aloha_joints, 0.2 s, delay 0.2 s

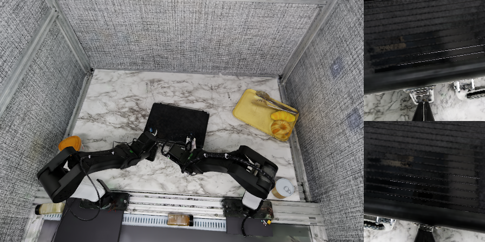R joints 63 99 48 -21 29 59, 230 -51 32, 57 -1 -82, -2 -100 -1, 0. L joints -41 81 28 -5 -14 -21, 248 133 31, 53 -16 -83, -30 -95 -1, 0. Camera -139 -39 992, 49 3 -87, 5 -100 0
[-0.722, 1.415, 0.491, -0.088, -0.244, -0.358, 0.00, 1.092, 1.733, 0.840, -0.365, 0.505, 1.028, 0.00]

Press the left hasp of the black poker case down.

[-0.682, 1.518, 0.496, 0.056, -0.236, -0.328, 0.00, 1.107, 1.762, 0.823, -0.342, 0.534, 1.041, 0.00]
